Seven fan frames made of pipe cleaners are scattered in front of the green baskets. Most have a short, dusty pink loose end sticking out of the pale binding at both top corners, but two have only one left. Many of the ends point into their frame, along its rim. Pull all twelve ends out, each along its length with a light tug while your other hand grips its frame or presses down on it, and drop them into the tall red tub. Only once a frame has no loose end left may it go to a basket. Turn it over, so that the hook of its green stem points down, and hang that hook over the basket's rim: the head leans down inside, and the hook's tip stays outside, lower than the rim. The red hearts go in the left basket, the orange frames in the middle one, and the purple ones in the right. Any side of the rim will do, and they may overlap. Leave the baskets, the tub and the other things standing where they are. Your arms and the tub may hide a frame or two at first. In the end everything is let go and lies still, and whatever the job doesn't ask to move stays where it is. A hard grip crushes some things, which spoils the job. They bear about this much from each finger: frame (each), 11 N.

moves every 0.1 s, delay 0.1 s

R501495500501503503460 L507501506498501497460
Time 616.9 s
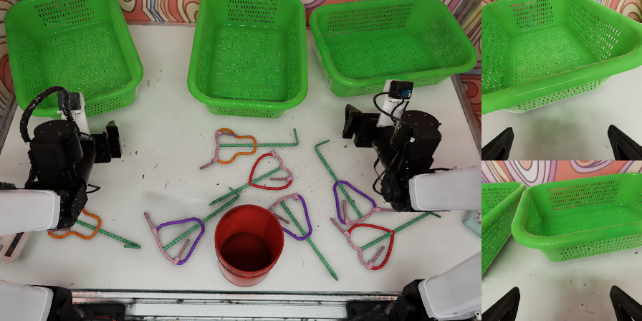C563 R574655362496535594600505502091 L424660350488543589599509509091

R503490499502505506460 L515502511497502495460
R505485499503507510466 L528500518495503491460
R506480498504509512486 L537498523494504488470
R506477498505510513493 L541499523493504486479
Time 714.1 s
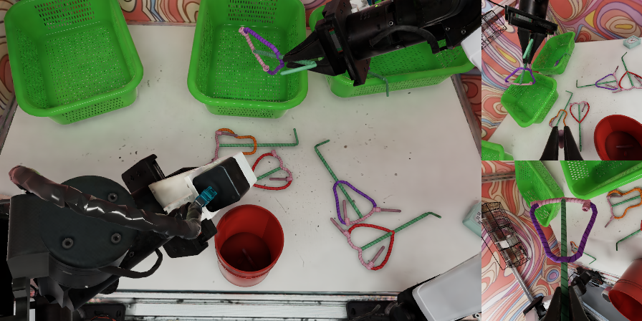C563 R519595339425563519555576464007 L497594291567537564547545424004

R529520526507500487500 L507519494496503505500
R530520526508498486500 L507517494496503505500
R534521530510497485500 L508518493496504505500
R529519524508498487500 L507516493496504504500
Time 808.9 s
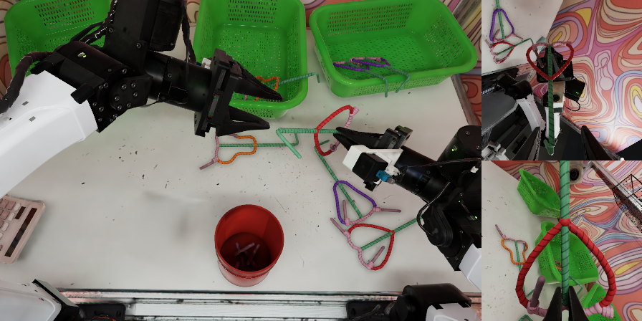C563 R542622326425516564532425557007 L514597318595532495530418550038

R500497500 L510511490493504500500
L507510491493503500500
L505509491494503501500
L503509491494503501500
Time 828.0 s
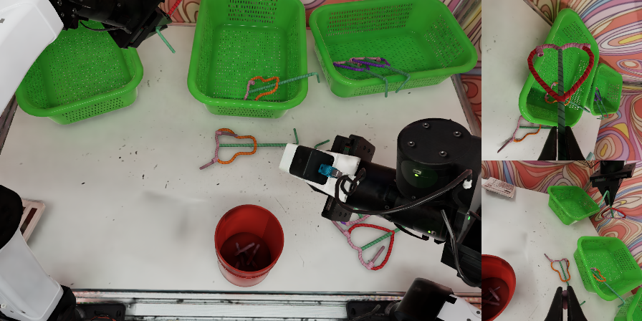C563 R517608303428545552531454583005 L470607372540570559570435530007

R489501485496499495500 L446529505491495525500
R488502483496499494500 L444531502490495526500
R489503484496499494500 L450531500489496524500
R490504483496499493500 L449533498487498525500
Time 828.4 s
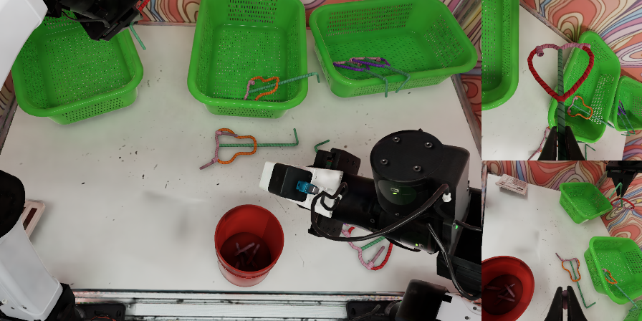C563 R512609297428551547525456586005 L457609375524576560580449533007

R490505482496499492500 L448535496486499526500
R492504485497499493500 L456533495486499522500
R492506484497499493500 L455538491483501523500
R492509482498498492500 L455540489481503524500
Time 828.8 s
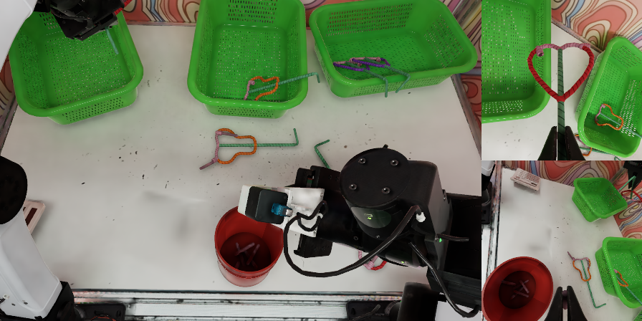C563 R508611291430558542519458589005 L445613375509582556588467535007

R491511479498497491500 L456549488480504524500
R492512481499498491500 L457556487479505523500
R495510486499499493500 L463555487480504520500
R497508491500500495500 L471562487482503516500
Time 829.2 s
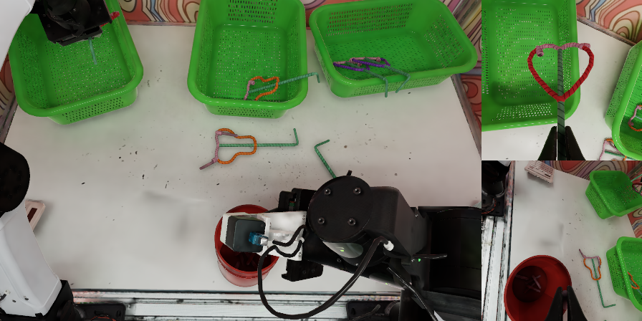C563 R505616284434565537511459591005 L436621374497588547594486532007

R499507496 L477565487485501513500
R499506498 L482557489488500510500
R500505499 L485543494493499507500
R500505500 L486530500498498506500
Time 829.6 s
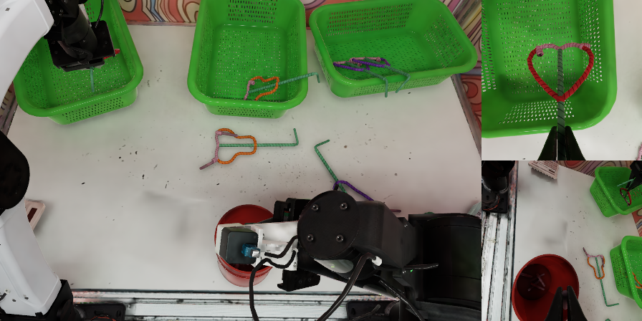C563 R505618282435567537510460591005 L432637370491593536596499529007

R499504500 L487525499498498505500
R499503500 L488525496497497505500
R499503500 L488522496498497505500
R499503500 L489523494497497505500
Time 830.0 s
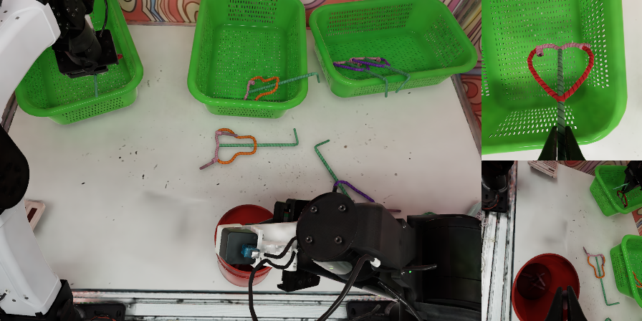C563 R505618282436567537510459591005 L431643372490592537596499528007

R499503500 L488521493496497505500
R499502500 L489517494497497505500
L489518493497497504500
L489519491496497504500
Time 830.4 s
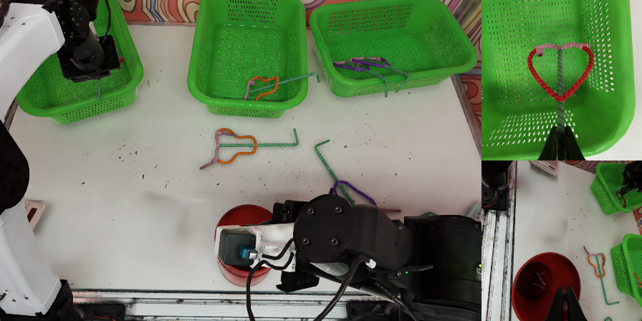C563 R505619282436568537510459591005 L431647372490592538596499528007

L489518491496497504500
L489516492496497504500
L489514492496497504500
L489513491495497504500
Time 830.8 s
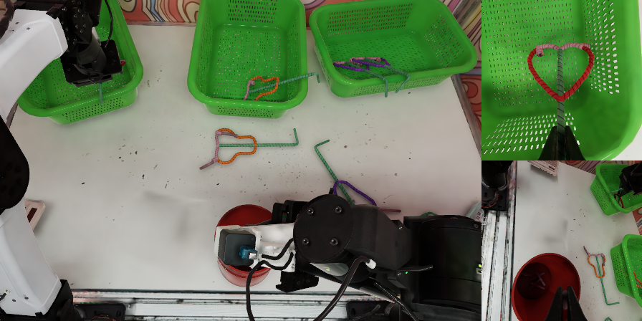C563 R505619282436567537510459591005 L431649372490592538596499528007

L489513490495497504500
L489513489495497504500
L489513489495497504500
L489513489495497504500
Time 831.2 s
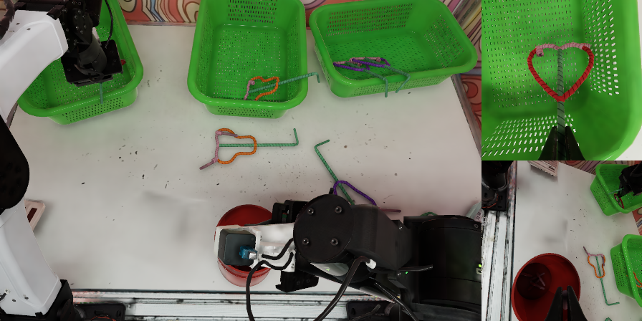C563 R505619282436567537510459591005 L431650373490592538596499528007

L490509491495497504500
L493505494497498503500
L496504495497499502500
L499504496
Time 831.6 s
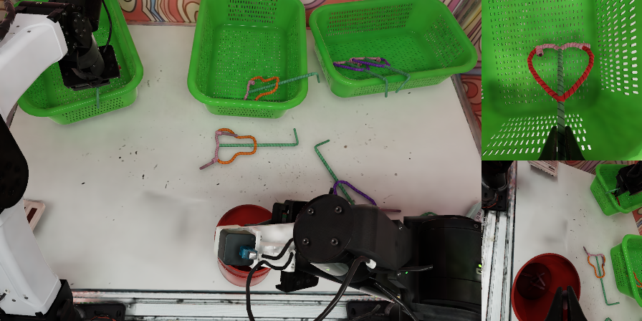C563 R505619282436567537510459591005 L429651371486592536595503530007

L500504497
L500503498
L501503499
L501503500
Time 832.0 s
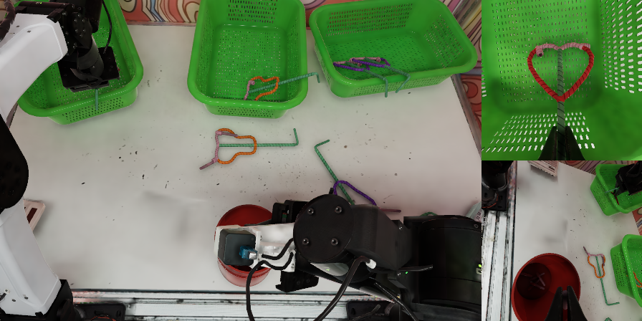C563 R505619282436567537510459591005 L428652370485593534595504530007

L501502501
L501502501
L501502501
L501502501
L501502501
L501502501
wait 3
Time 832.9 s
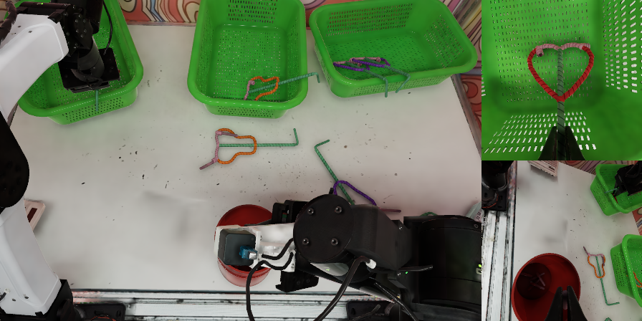C563 R505619282436567537510459591005 L428652370485593534595504530007

hold
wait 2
R500500500500500500518 L501499501501500500528
R500500500500500500518 L500499501501500500528
R500500500500500500511 L500499501501500500516
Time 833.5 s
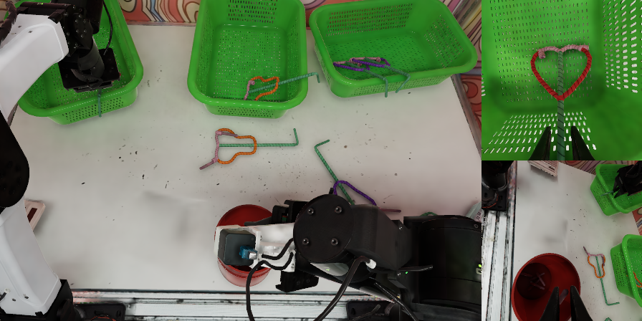C563 R505619282436567537510459591016 L428652370485593534595504530026

hold
hold
hold
hold
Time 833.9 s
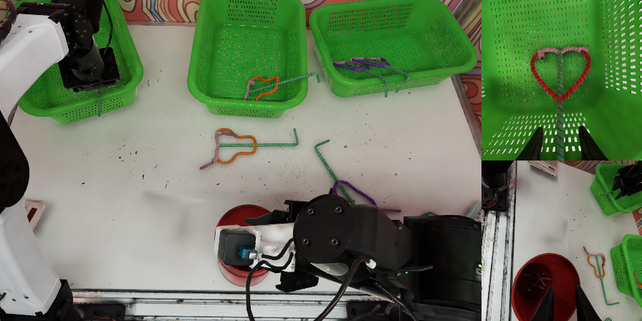C563 R505619282436567537510459591022 L428652370485593534595504530034

hold
L500495499
L500490499
L501480497
L502470496
R500498500 L503466497
R501497501499501500500 L504466495
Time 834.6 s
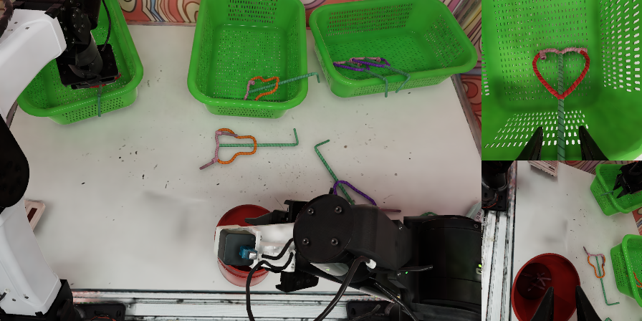C563 R505619282436567537510459591022 L428649370485593534595504530034

R504497506496507501500 L511465491499502499500
R508496511492513502500 L520462488499504498500
R512496516488519504500 L529466487499505496500
R516496519486523505500 L533474485499506495500
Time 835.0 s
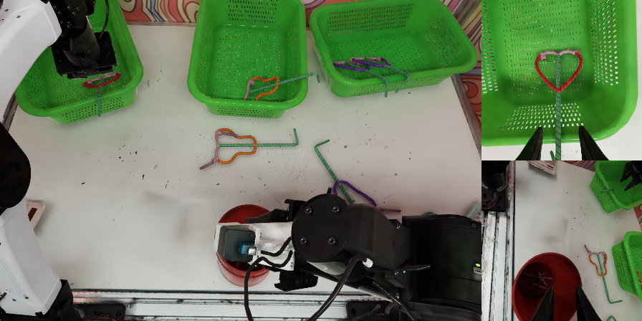C563 R505619283438568538514462592022 L431641370486593534596504529034

R517497520486525506500 L532482484498507495500
R518498519486525506500 L531484486498507494500
R518499519486526506500 L531485488499507494500
R519500518486526506500 L531485489500506494500
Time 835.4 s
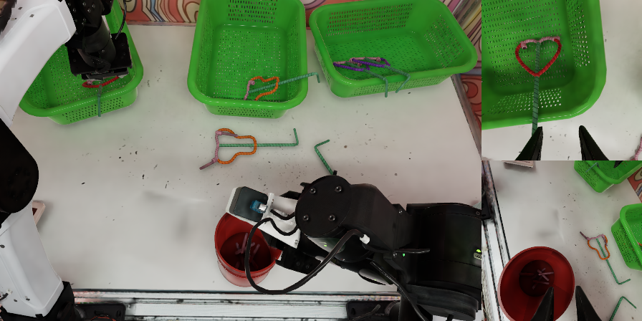C563 R510621288444571542536475590022 L440640366492595531598502522034

R520501517486526506500 L532486489501507494500
R521503516486527506500 L532486488501507494500
R523505515486527505500 L531487487501507494500
R524507514486527505500 L530488485500507494500
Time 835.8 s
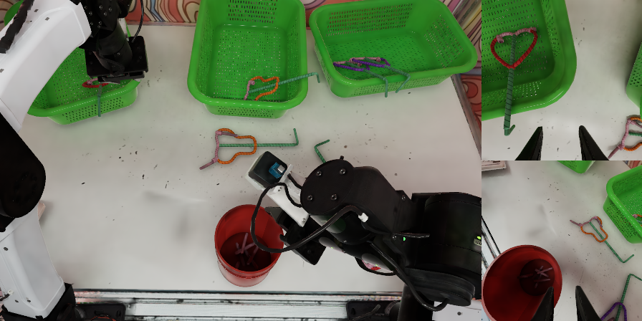C563 R515623293451574546557488581022 L450639364498595530599498515034

R525510514487527504500 L530490484499507494500
R526513512487527503500 L530491484499507493500
R528517510487527502500 L529491483499507494500
R530520508486528500500 L529490482499507494500
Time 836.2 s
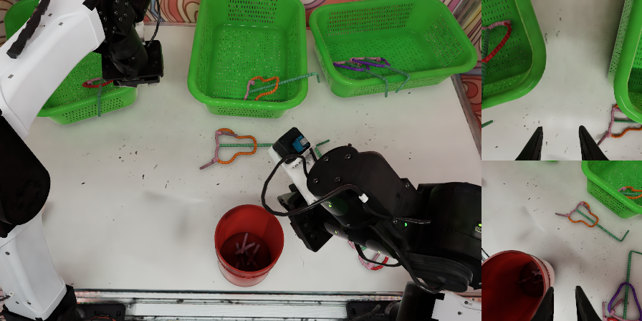C563 R520625298458577548576501565022 L458639360504596529599494508034

R532522507486528499500 L529488483499507494500
R532522506487528499500 L529488482499508494500
R534523504487528499500 L528488481499508494500
R534524502487528498500 L527488480499508494500
